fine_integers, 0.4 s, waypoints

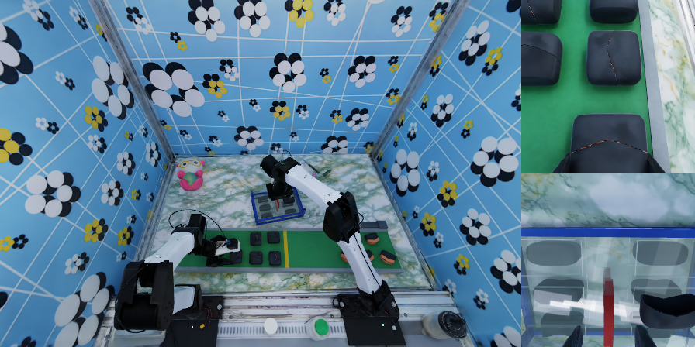R 406 -11 91, 16 2 -99, 18 -98 1, 38. L 163 181 56, -2 -71 -71, -100 1 2, 52. Camera -112 64 893, 63 0 -77, -1 -100 -1
40645,-1122,9100,-31124,-2849,-2526,3835,16276,18080,5642,17493,-17572,7081,5233

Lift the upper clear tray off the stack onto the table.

40328,-1231,7230,-31097,-2877,-2491,3786,16388,18066,6226,17520,-17558,6939,6277
